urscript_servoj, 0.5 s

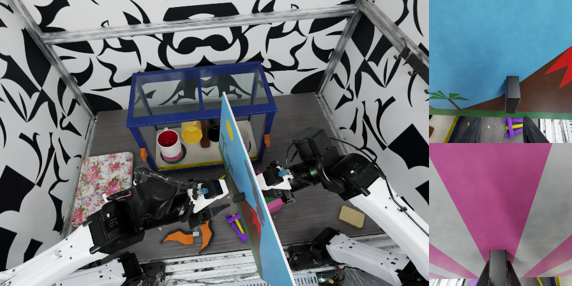R joints 31 56 65 -57 -55 -53, 121 -72 325, -8 90 -43, 97 17 18, 14. L joints -65 53 60 -30 7 15, 117 6 334, 26 -88 -41, -96 -21 -18, 40. Camera -93 30 889, 56 -4 -83, -10 -99 -3
servoj([0.5426, 0.9779, 1.1347, -0.9878, -0.9524, -0.9294]) # right
rq_move(218) # right
servoj([-1.1431, 0.9313, 1.0464, -0.5274, 0.1300, 0.2659]) # left
rq_move(148) # left

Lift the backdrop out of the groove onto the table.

servoj([0.4668, 0.8686, 1.1429, -1.1230, -0.7955, -0.5925]) # right
rq_move(255) # right
servoj([-0.5895, 0.8337, 0.9913, -0.8318, 0.2795, 0.3338]) # left
rq_move(147) # left
